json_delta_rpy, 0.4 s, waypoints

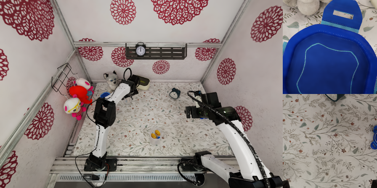R 248 -269 261, 57 4 -82, 8 -100 0, 92. L 489 161 126, 43 23 -87, 47 -88 0, 93. Camera -130 53 879, 64 0 -77, 0 -100 0

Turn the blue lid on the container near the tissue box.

{"right": {"position": {"x": -0.1, "y": 0.0, "z": 0.0}, "rotation": {"roll": 0.0, "pitch": 0.1, "yaw": 0.0}, "grip": 1.00}, "left": {"position": {"x": -1.7, "y": 2.6, "z": 38.9}, "rotation": {"roll": 0.9, "pitch": 1.5, "yaw": -0.5}}}
